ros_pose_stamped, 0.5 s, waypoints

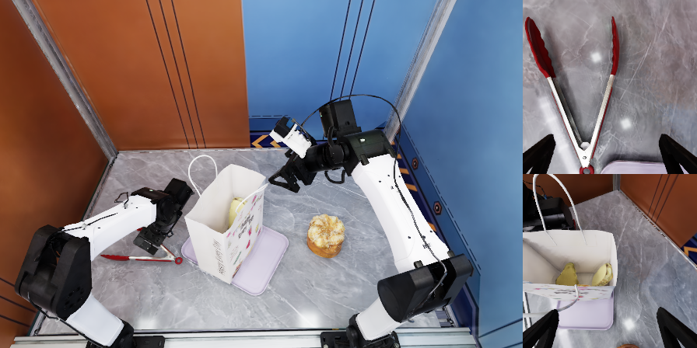R 333 -111 347, 36 69 -62, 88 -47 -1, 94. L 303 266 96, 25 43 -87, 91 -41 6, 94. Camera -141 -59 863, 66 0 -75, -2 -100 -1
right_pose: {position: {x: 0.3331, y: -0.1113, z: 0.3468}, orientation: {x: -0.774, y: -0.462, z: -0.368, w: 0.228}}
right_gripper: {position: 0.0943}
left_pose: {position: {x: 0.3034, y: 0.2658, z: 0.0961}, orientation: {x: -0.807, y: -0.533, z: -0.228, w: 0.113}}
left_gripper: {position: 0.0940}

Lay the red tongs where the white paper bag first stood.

right_pose: {position: {x: 0.3346, y: -0.1111, z: 0.3472}, orientation: {x: -0.774, y: -0.461, z: -0.369, w: 0.227}}
right_gripper: {position: 0.0944}
left_pose: {position: {x: 0.2813, y: 0.2785, z: 0.0715}, orientation: {x: -0.789, y: -0.545, z: -0.232, w: 0.162}}
left_gripper: {position: 0.0944}
